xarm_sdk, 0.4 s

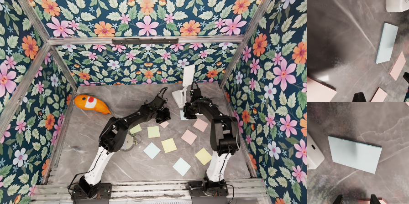R 429 -233 69, 30 24 -92, -95 0 -31, 31. L 411 -131 50, 17 -63 -75, 13 -74 66, 0. Camera -111 -15 988, 57 -1 -82, -2 -100 0
right.set_servo_cartesian([429.4, -232.9, 68.5, -161.6, 13.3, -85.7])
right.set_gripper_position(277)
left.set_servo_cartesian([410.6, -131.4, 49.7, 139.0, -2.8, 12.0])
left.set_gripper_position(0)

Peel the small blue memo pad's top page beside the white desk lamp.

right.set_servo_cartesian([424.8, -235.5, 48.5, -167.0, 14.7, -90.9])
right.set_gripper_position(274)
left.set_servo_cartesian([415.4, -148.9, 40.3, 135.8, -0.9, 14.0])
